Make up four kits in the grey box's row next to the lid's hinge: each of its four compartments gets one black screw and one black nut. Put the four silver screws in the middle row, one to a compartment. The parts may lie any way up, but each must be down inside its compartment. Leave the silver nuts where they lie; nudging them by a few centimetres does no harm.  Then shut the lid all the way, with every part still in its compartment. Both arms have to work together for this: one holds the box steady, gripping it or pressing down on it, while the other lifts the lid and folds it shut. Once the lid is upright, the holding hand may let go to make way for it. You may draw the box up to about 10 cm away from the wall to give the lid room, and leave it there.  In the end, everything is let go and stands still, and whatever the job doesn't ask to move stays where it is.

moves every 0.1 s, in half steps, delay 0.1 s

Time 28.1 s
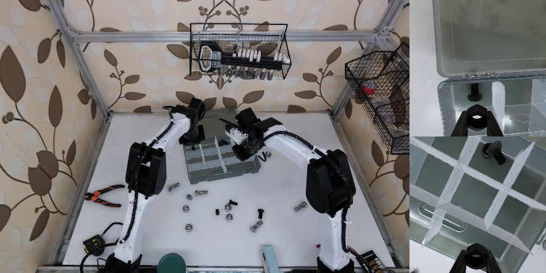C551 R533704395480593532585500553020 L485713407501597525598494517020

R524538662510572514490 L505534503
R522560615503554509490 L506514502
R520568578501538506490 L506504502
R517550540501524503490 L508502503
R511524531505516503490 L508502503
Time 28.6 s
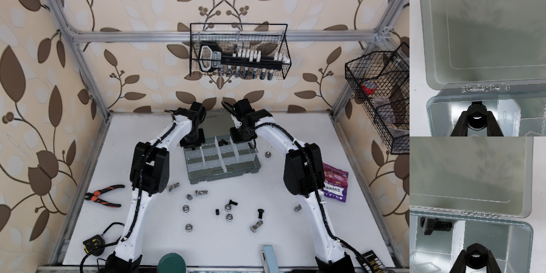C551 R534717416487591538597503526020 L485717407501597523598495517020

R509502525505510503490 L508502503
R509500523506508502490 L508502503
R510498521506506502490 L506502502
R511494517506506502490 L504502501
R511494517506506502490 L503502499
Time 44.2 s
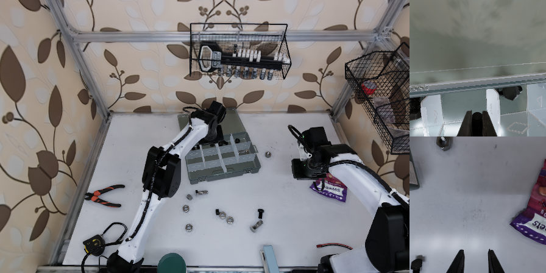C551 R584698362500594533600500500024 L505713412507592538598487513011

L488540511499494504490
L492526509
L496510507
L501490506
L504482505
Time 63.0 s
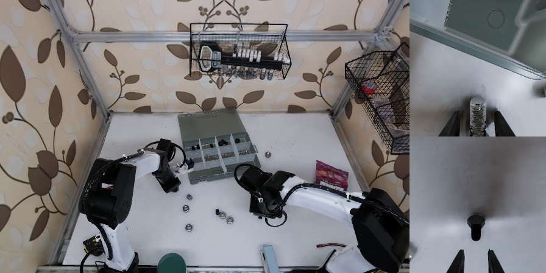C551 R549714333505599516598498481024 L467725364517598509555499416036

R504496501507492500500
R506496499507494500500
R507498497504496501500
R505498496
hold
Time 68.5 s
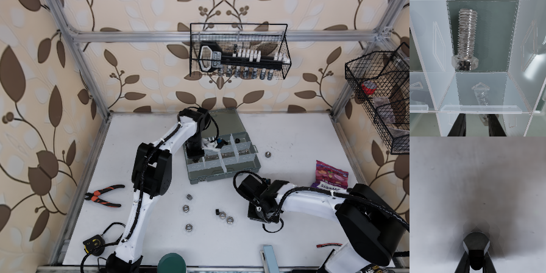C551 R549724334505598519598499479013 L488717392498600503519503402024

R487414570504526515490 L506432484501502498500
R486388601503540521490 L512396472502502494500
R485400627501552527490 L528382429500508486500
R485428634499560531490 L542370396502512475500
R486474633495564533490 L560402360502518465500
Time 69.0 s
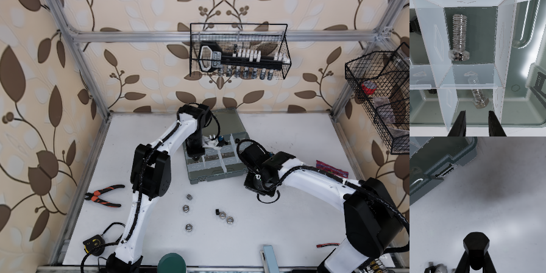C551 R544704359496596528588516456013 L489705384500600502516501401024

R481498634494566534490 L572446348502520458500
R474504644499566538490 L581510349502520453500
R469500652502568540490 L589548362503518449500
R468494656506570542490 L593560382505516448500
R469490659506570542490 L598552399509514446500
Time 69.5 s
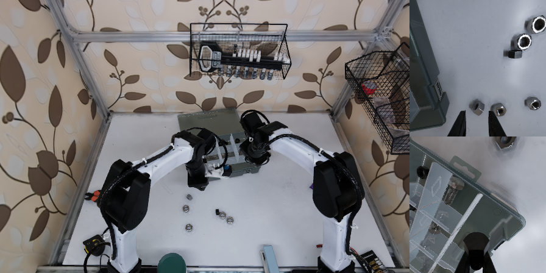C551 R540705391490594532557532425013 L498709347517598493500493400024

R470508646505564539490 L590528437513508451500
R475528632502560537490 L579508461513504456500
R481550590497544527490 L562486498512500464500
R485560559494532520490 L547476512510498473500
R492548526494518513490 L535472516506498480500
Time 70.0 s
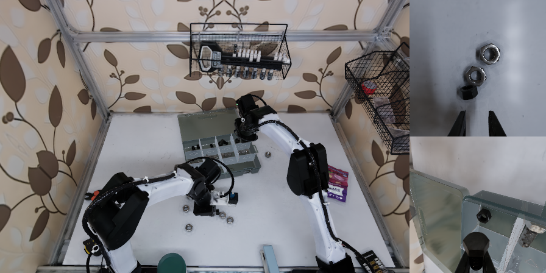C551 R535711418485590541522543413013 L506717335533594495494496400024

R494530513496510509490 L525476509506498484500
R496510509500506507490 L521476504504498486500
R496500509502502508490 L518478505503498488500
R495498511503502507490 L515482503502500489500
R495498511503500507490 L510490499499500494500
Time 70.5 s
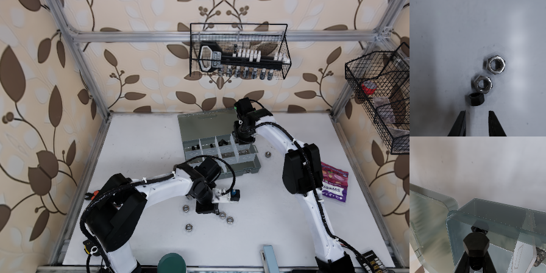C551 R535715418486591539518541411013 L509715337538593497495499400024

R496498509503500507490 L506496499
R496498509503500507490
R496500509
R498500506
hold
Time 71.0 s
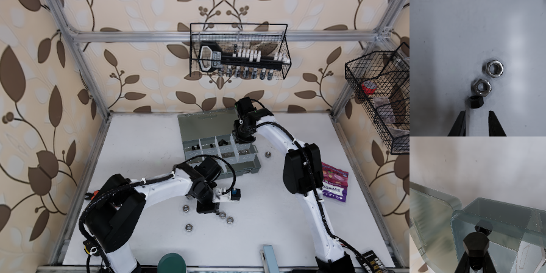C551 R534715419484590540517543411013 L509714336539592496495498400024

hold
hold
hold
hold
hold
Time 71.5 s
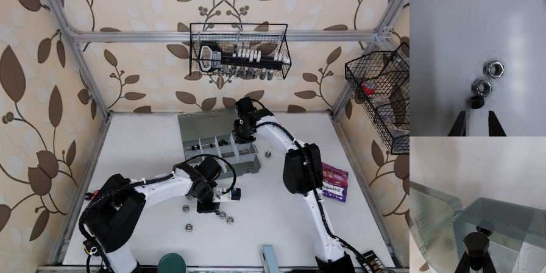C551 R534715419483590540517543411013 L510714337539592497495499400024

hold
L498502499
L497516501500506500514
L499530502500512500514
L501550503500516500508
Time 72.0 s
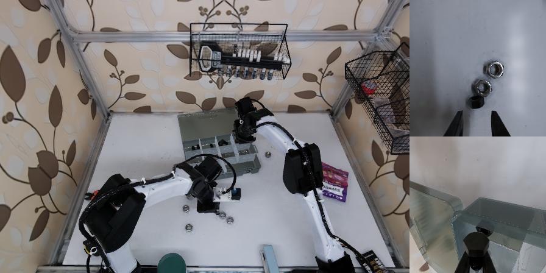C551 R534715419483590540517543411013 L510714337539592496494499400036

L501568503500518500500
L499564502500514500500
L497554498501510498500
L497536501501506498500
L497524501
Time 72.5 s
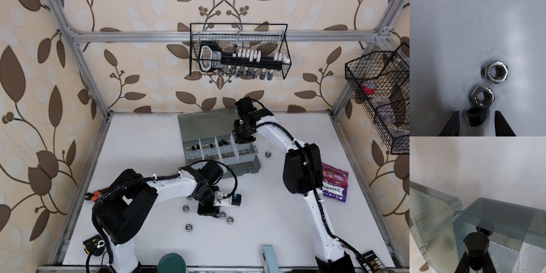C551 R534715419483590540517543411013 L511722336538592493486499401037

L497520501
L494520498
L494520498
L492520497
L492518497
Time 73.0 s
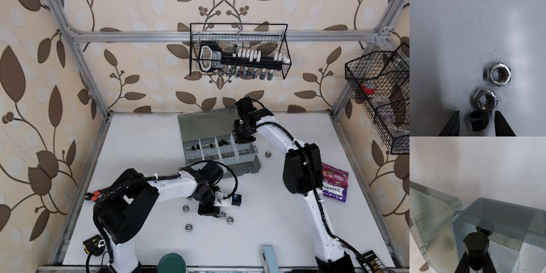C551 R534715419483590540517543411013 L511723337539592494485499401037

L492512497
L496504502
hold
hold
hold
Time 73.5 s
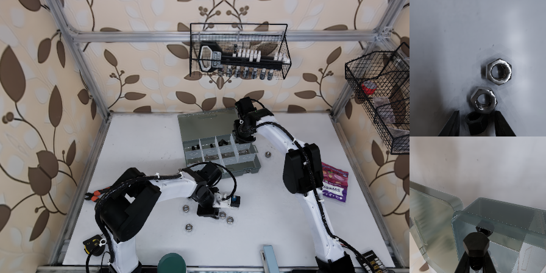C551 R534715419483590540517543411013 L510724336539592493485499401037

hold
R500502500498500499514 L498500499500500500463
R500500500500500500509 L498500499500500500463
R501500498498500499507 L498500499500500500476
R503504495 L500500500500500500476
R503504495 L500500500500500500476
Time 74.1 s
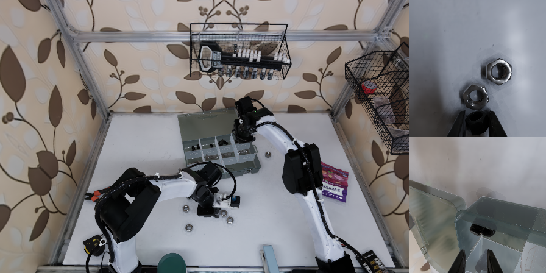C551 R534714420483590540517543411022 L510724336539592493485499401024

R502502497
R503490495
R503476495
R507440486502490494500 L499478512500490500490
R513410477505480489500 L498458525498482499490
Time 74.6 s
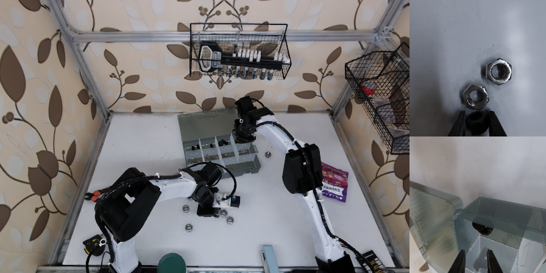C551 R534713419483590539517542411022 L510724336539592493485499401024

R522410459509458475500 L494416556497458498490
R530406448515440467500 L495376588498438496490
R535416439523420458500 L494364614499416494490
R537434441527408453500 L486374625498402496490
R534456446529398449500 L476420626491392499490
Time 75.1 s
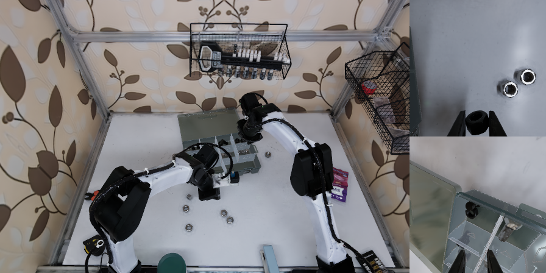C551 R541704407488593536553536424022 L510707354543590506520497402024

R530466455532394449500 L471458627487388501490
R530468458533392447500 L473490631484384502490
R529462459534390448500 L472504633486382500490
R526456464537394452500 L473498638488380499490
R524454468535398454500 L473486643494380498490
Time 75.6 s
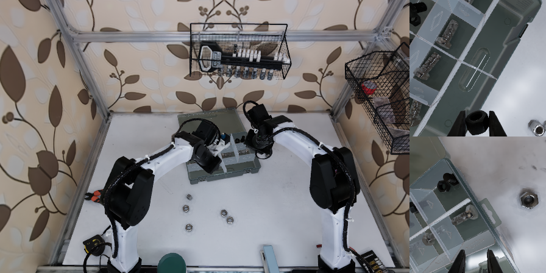C551 R548705394492593537595518476022 L507704379533591525576490436024

R519458479533414462500 L471486644497380498490
R513462487528430468500 L468496639496380499490
R507478500522452481500 L465526621493392500490
R503492507518472491500 L464550605492404502490
R499520509514484497500 L463564567491430506490
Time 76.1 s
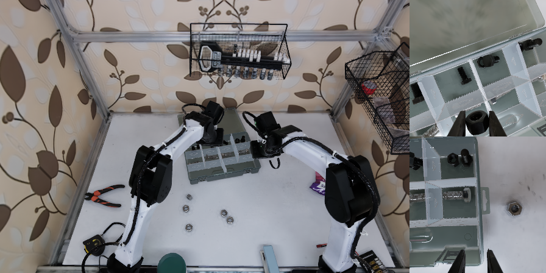C551 R552704389492590542599501516022 L507706407516591538599485494024

R496542509513490502500 L468564541494452508490
R495552511513494502500 L473544518497470508490
R494558513512496503500 L483522515503480507490
R493546517512496503500 L487500516507486504490
R492534516509496504500 L488490518508490506490
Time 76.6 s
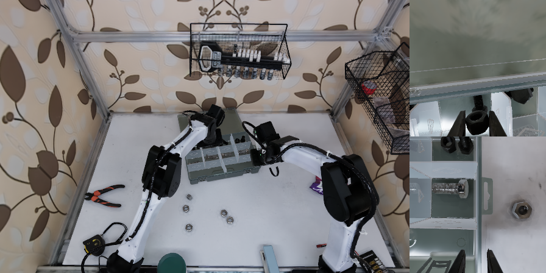C551 R552715388492590543598500519022 L505718410508594534598487512024

R493514517509498504500 L489490517508490506490
R493502514509498504500 L489490517508492506490
R496498509508498503500 L489490517508492506490
R497500505506498502500 L491490518508492506490
R498502503 L492490516508494506490
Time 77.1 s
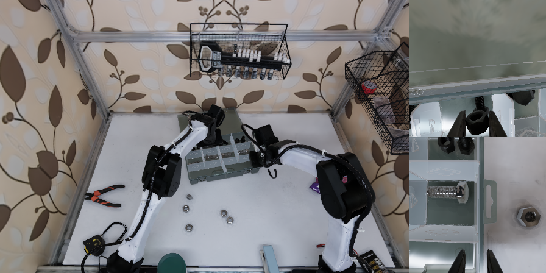C551 R552717390491588546598500519022 L504718411507593535598487514024

L494492513505494503490
L495498504
R498498503
R498496503 L498504496
L499504494
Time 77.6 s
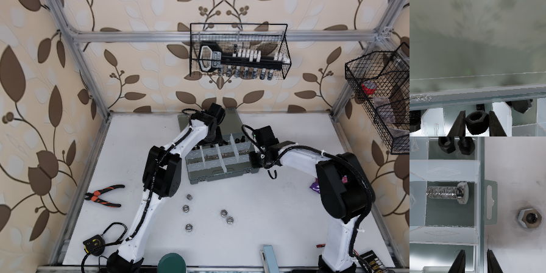C551 R552717390490588547598500520022 L503716413505592539598488516024

L501504496
L501504496
L501504496
L499502497
hold
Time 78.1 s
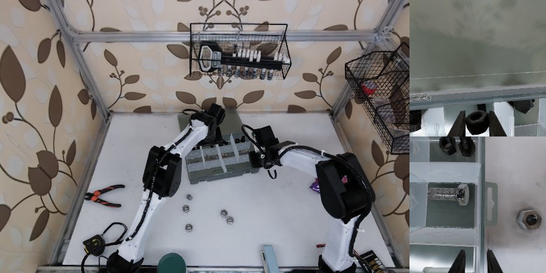C551 R552717390490587547598500520022 L503717413504593538598489517024

hold
hold
R499498497499500502478 L503498499501502498514
R499498497499500502478 L503498499501502498509
R499498497499500502494 L503500499501502498508
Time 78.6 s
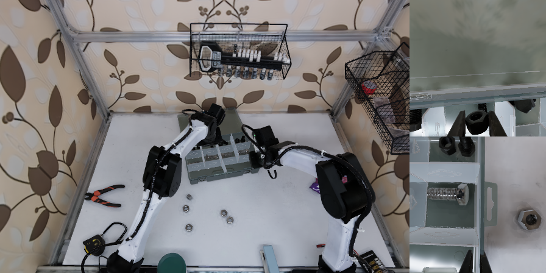C551 R552717390490588547598501519003 L503717413504593538598489517034

hold
hold
L502496501
L503490502
L503476502
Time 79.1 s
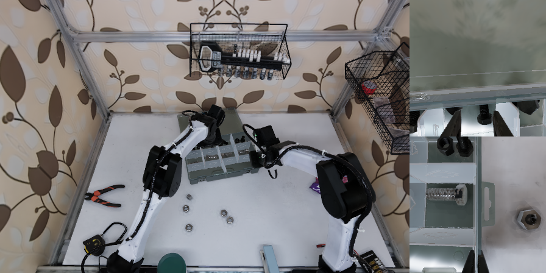C551 R552717390490588547598501519003 L503718412504593537598489516033

L502464501
L488428504502498489500
L477394506503496481500
L448382521506492458500
L426376532508488438500
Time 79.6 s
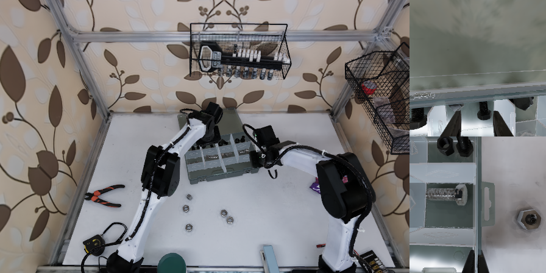C551 R552717390490588547598501519003 L500712413510593536597482518033

L407404549509484417500
L405436567512484402500
R503500495 L416476572512486395500
R505500489 L432494570514490392500
R506500480 L458504563518494404500
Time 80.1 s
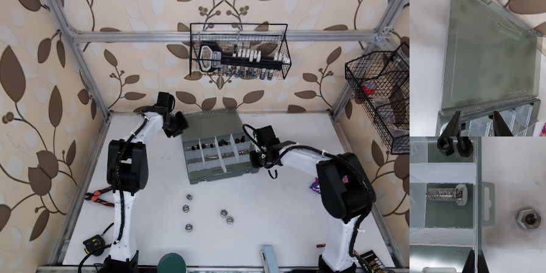C551 R552717390489587547598502519003 L472706424548576544569437535033

R507500476 L476516558520498415500
R507500478 L501538542517504439500
R505500482 L518554524510508459500
R502500489 L527540510507508476500
R502500494 L523520508508508484500
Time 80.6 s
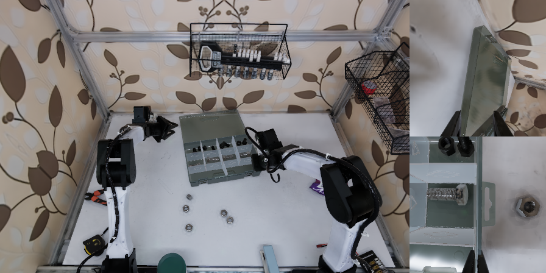C551 R553717386489587547598503518003 L466715431568553551541415534033

R499500497501496496499 L519506508507506490500
R499500497501496496499 L518506505506506492500
R499500497501496496499 L516512501502504494500
R499500497501498496499 L516516498499504494500
R499500497501498496499 L514518497498504496500
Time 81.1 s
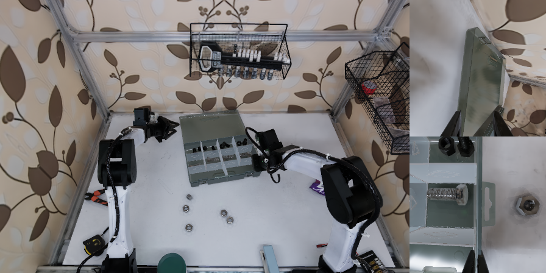C551 R553717386489587547598503518003 L466713432569549553539413529033

R499500497501498496499 L515520496498504496500
L512518496
L509510497
L508502498
L507498500
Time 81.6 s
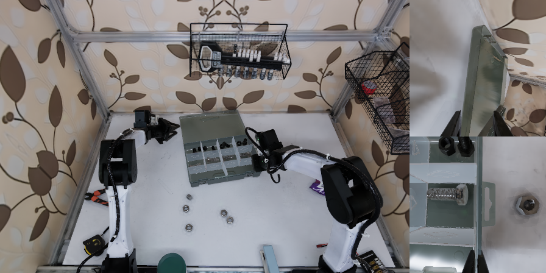C551 R553717386489587547598503518003 L467716432571548551538413530033

L506498499
hold
hold
hold
hold
L498500499500500500540
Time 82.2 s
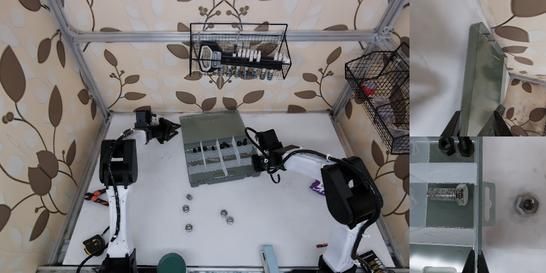C551 R553717386489587547598502518003 L468715432571548551538412530033

L498498499500500500540
L499498497500502500538
L499496497500502500518
L502496497500504500509
L504498498
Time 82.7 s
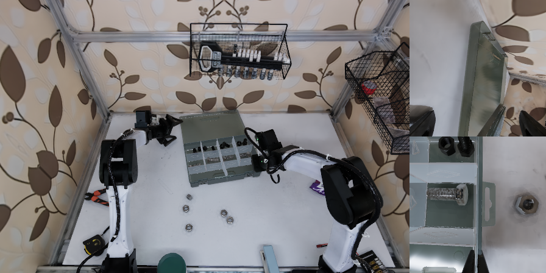C551 R553717386490587548598501518003 L468716431572548551538412530089

L516498501
L527498503
L539498507
L546498511
L544498517
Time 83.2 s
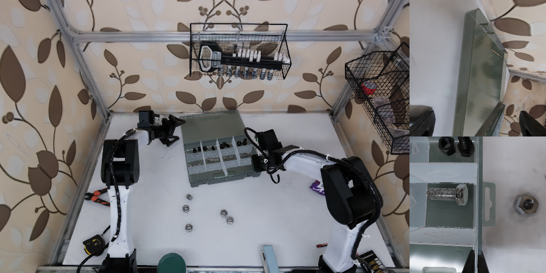C551 R553717386490587548598501518003 L474716430574548548538412529089

L537496520
L524496521502494504500
L514496519502494504500
L503496521505494503500
L497494519507496504500
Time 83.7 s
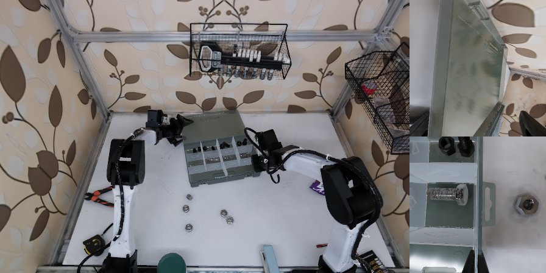C551 R553717386490587548598501518003 L480716431574548547538412529089

L498484525514502507500
L500476529522508510500
L505464532536514514500
L507450533544520517500
L510428533556526520500
